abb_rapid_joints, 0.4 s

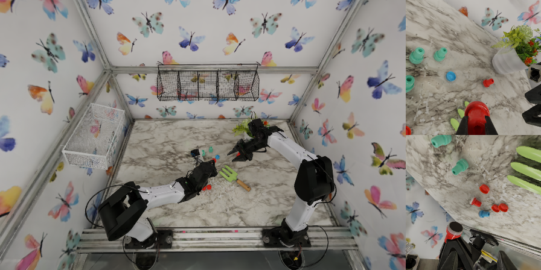R joints 17 105 87 -59 -43 56, 331 -82 164, -4 71 -70, -58 -59 -56, 36. L joints -53 85 40 19 -25 -56, 302 21 152, 82 -40 -40, -6 -77 63, 16. Camera -128 75 887, 64 -1 -77, -1 -100 1
T_ROB_R: MoveAbsJ [17.4,105.1,86.6,-58.7,-43.4,56.5], vmax, fine, tool0;
T_ROB_R: g_MoveTo 36.3;
T_ROB_L: MoveAbsJ [-52.8,84.8,39.7,18.6,-24.6,-56.1], vmax, fine, tool0;
T_ROB_L: g_MoveTo 16.4;

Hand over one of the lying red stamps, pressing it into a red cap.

T_ROB_R: MoveAbsJ [11.3,102.1,81.0,-60.8,-34.1,35.6], vmax, fine, tool0;
T_ROB_R: g_MoveTo 35.6;
T_ROB_L: MoveAbsJ [-49.5,85.3,45.8,-1.8,-18.2,-49.3], vmax, fine, tool0;
T_ROB_L: g_MoveTo 0.0;
